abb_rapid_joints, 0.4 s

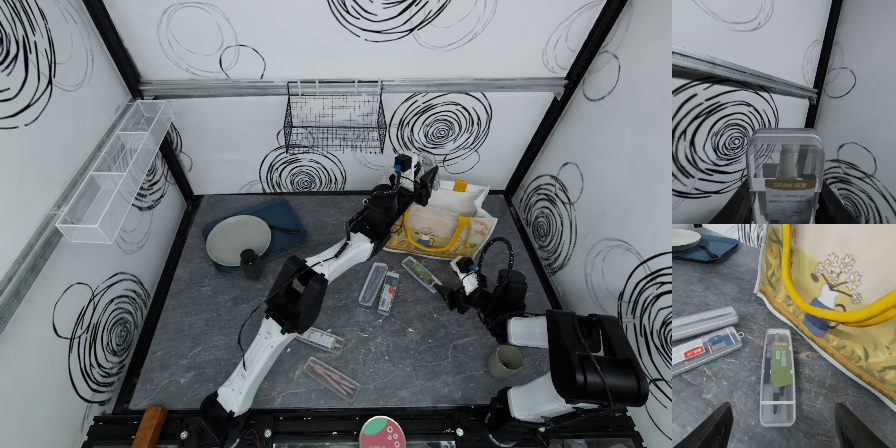R joints -8 87 20 37 -38 -24, 346 -248 79, 76 52 -39, 59 -80 8, 72. L joints -42 146 127 38 2 -10, 534 -182 318, 68 -66 31, -72 -67 17, 42. Camera -129 60 892, 64 -1 -77, -2 -100 0
T_ROB_R: MoveAbsJ [-8.1,86.9,19.6,37.0,-38.3,-24.3], vmax, fine, tool0;
T_ROB_R: g_MoveTo 72.0;
T_ROB_L: MoveAbsJ [-42.1,146.2,126.6,37.7,1.9,-10.3], vmax, fine, tool0;
T_ROB_L: g_MoveTo 41.8;

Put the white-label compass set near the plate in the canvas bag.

T_ROB_R: MoveAbsJ [-7.7,87.5,20.1,37.0,-38.0,-24.3], vmax, fine, tool0;
T_ROB_R: g_MoveTo 71.3;
T_ROB_L: MoveAbsJ [-42.1,146.2,126.6,38.1,1.9,-10.3], vmax, fine, tool0;
T_ROB_L: g_MoveTo 0.0;
